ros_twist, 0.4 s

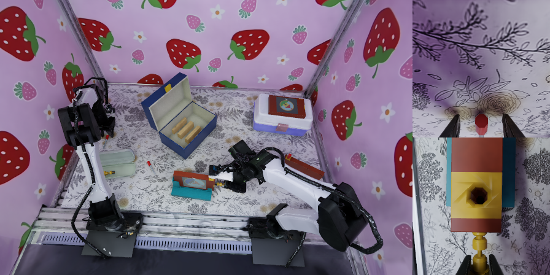R 144 -118 82, 3 42 -91, 100 -8 0, 18. L 397 450 17, -21 0 -98, -4 -100 0, 42. Camera -194 -42 911, 56 1 -83, 4 -100 1

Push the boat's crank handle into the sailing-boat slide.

right_twist: {linear: {x: -0.001, y: 0.007, z: -0.001}, angular: {x: 0.00, y: 0.00, z: 0.00}}
right_gripper: {position: 0.000}
left_twist: {linear: {x: 0.000, y: 0.000, z: 0.000}, angular: {x: 0.00, y: 0.00, z: 0.00}}
left_gripper: {position: 0.042}
